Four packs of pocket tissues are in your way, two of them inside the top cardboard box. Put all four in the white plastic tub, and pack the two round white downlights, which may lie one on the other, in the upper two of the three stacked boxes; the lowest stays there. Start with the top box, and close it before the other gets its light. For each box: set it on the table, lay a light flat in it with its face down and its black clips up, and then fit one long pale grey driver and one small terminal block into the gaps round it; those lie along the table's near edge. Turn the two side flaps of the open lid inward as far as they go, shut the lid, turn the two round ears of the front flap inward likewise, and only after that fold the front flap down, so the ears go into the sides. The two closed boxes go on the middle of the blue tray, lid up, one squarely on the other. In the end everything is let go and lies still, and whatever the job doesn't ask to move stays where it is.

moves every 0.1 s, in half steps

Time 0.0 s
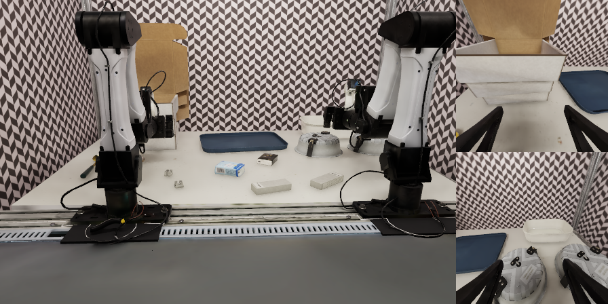C517 R588551509496508600600504504089 L440558502498516599600497502089

R475502488494492494480
R449502475486484490480
R405504453474468480489
R378508435462458471500
R361528424448450461500
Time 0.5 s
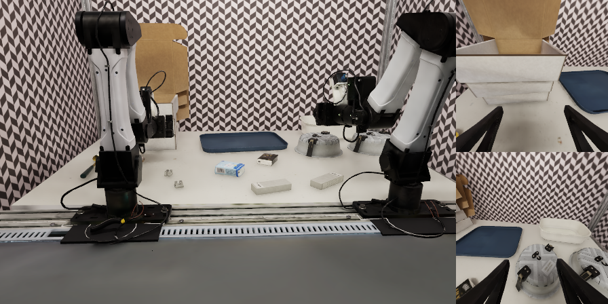C517 R571547502478516596597497523070 L440558502498516599600497502089

R358544422439448453500
R364554420433448447500
R368560413431448443500
R374556406433448443500
R376552406435448442500
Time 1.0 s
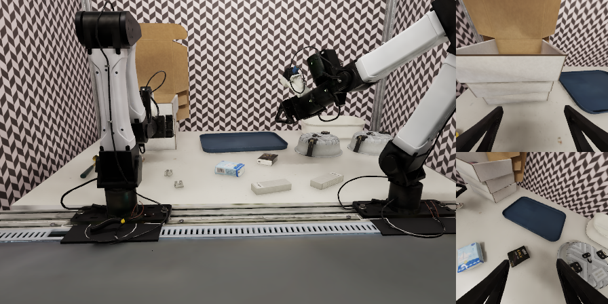C517 R538549487452554569577487563070 L440558502498516599600497502089

R380548404438448443500
R382542404440448445500
R387534402446448449500
R390528403447448453500
R418542418457460462500
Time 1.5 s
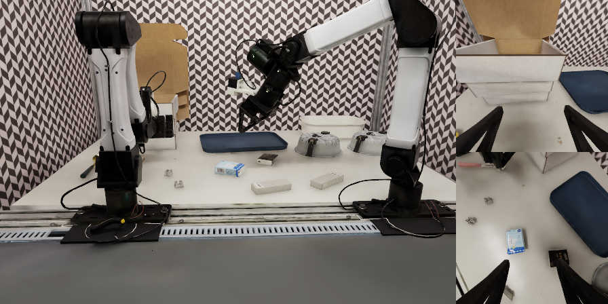C517 R509554473456584531547492588070 L440558502498516599600497502089

R443556435464470470500
R482560455476482479500
R495546474485490486500
R495518487494494496500
R495504491
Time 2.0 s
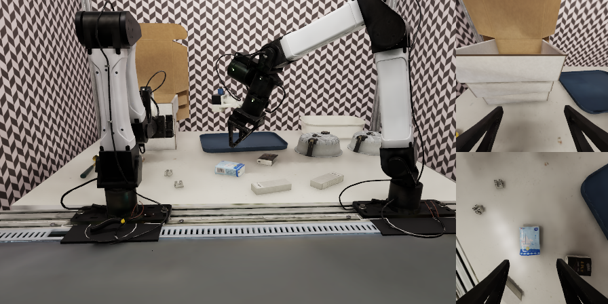C517 R504562467464592517539498592070 L440558502498516599600497502089

R495502491
R495502491
R495502491
R495502491
R495502493
R499502496
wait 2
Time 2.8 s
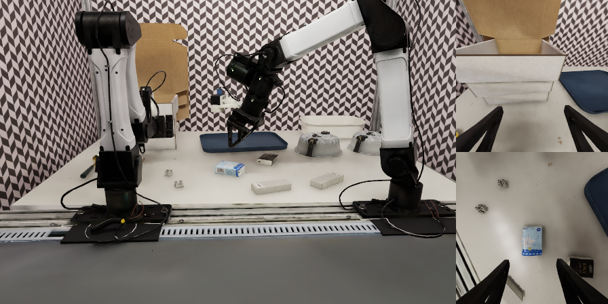C517 R503563466463592516537499593070 L440558502498516599600497502089

hold
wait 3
R492520501500498500500
R484542502499494498500
R475570502500494500500
R473586501500494500500
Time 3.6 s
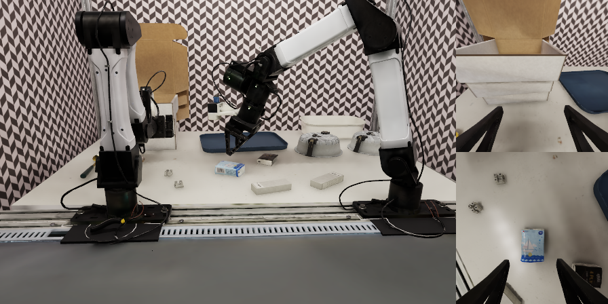C517 R502570466465593514535500594070 L440558502498516599600497502089

R475580502
R475564507502496506500
R477542508505498507500
R481528507505498507500
R487516505504500505500
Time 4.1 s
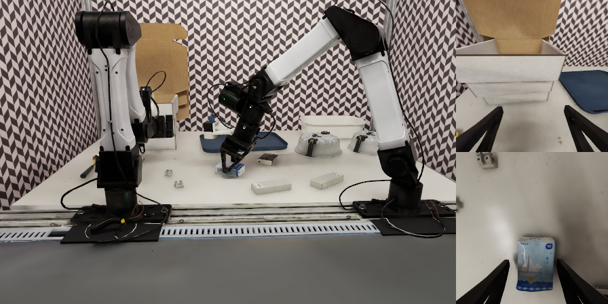C517 R499581466465593513533500594070 L440558502498516599600497502089

R492510503
R498506501
R499506498
R501508497
R501506497
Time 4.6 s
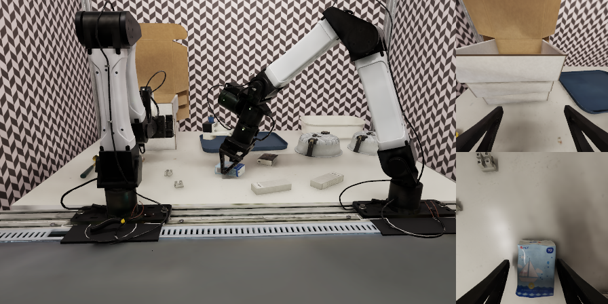C517 R498582467463592513533500594070 L440558502498516599600497502089

R502504499
hold
hold
hold
hold
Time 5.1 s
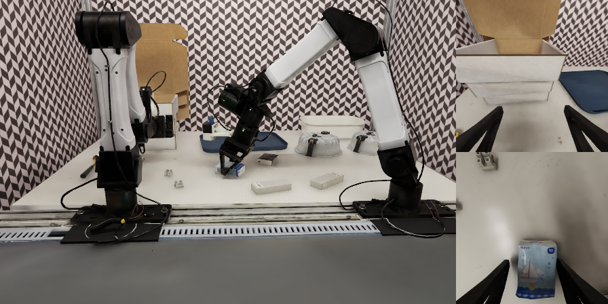C517 R498582467463592513533500594070 L440558502498516599600497502089

R503500501500500500465
R503500501500500500465
R501500502500500500481
R501500502500500500494
R501500502500500500494
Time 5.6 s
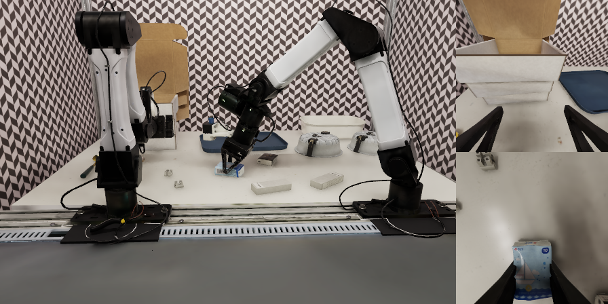C517 R498582467463592513533500594041 L440558502498516599600497502089

R501498502500500500494
R506472498500500500504
R511446496
R532408508500504500500
R550368521501508502500
R570368560505516507500
R592390593505522507500
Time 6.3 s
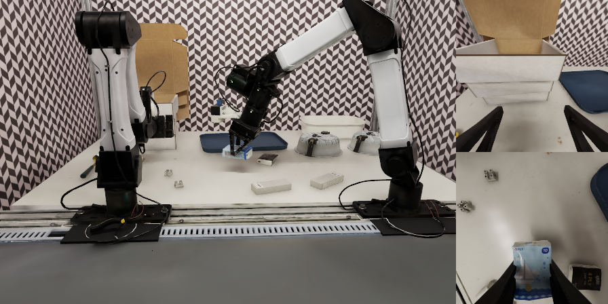C517 R504570469464592515537499593041 L440558502498516599600497502089

R612434607503526503500
R615462610500526500500
R608466608503526503500
R600458611505524507500
R596454617507524508500
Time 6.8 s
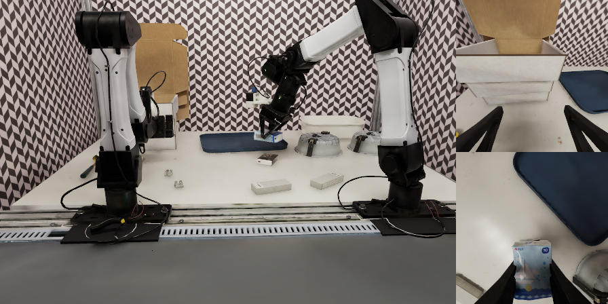C517 R528564493469592524558498581041 L440558502498516599600497502089

R595458619507526508500
R595470619506528506500
R598478616506530506500
R599480618507532508500
R598476622510536509500
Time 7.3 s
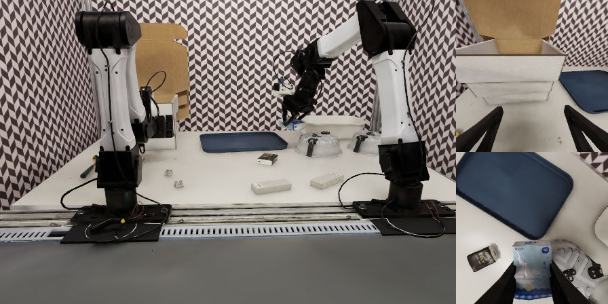C517 R550560519474590536576496565041 L440558502498516599600497502089

R597474627512540511500
R596472628514544510500
R597474631517548511500
R601472636519554510500
R606472639520558510500
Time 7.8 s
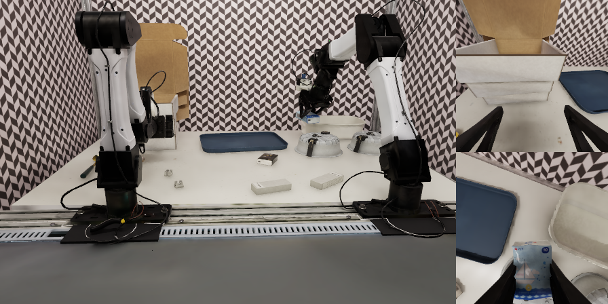C517 R572559546483585549593497538041 L440558502498516599600497502089

R610472639522560509500
R603486629522556509500
R597502619520552508500
R571532594513540506500
R550554576510530505500
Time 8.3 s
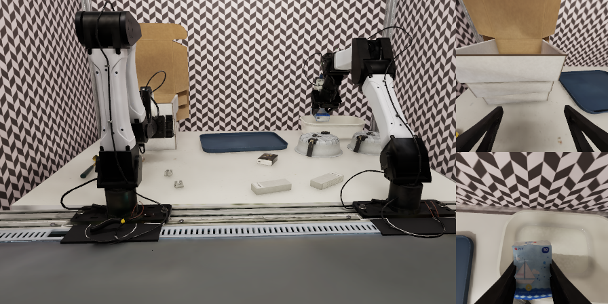C517 R589563569496580560600499508041 L440558502498516599600497502089

R527568552508518504500
R516566545509512501500
R512538540511508500500
R512520534513506500500
R510498528513504500500
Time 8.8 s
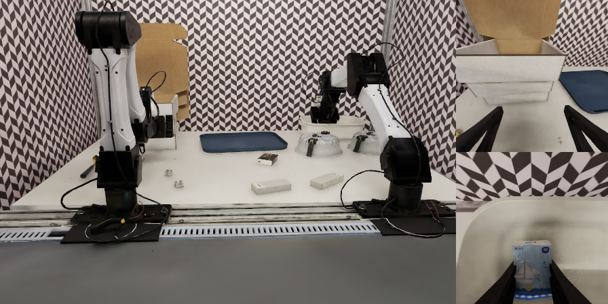C517 R590578573498581559600500503041 L440558502498516599600497502089

R511482526513504500500
R512482521511504500500
R510484518508504499500
R510484518508504499500
R510486518508504499500
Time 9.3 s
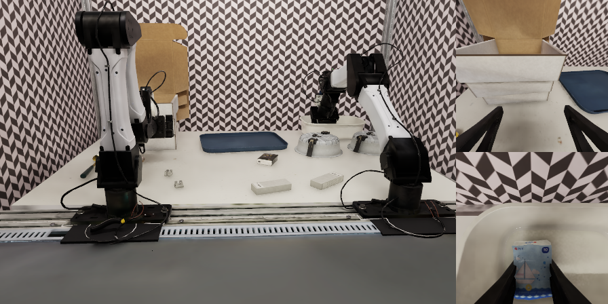C517 R590578575498580560600500503041 L440558502498517599600497502089

R509486514508504499500
R510488509506504500500
R508492506
R505496502
hold
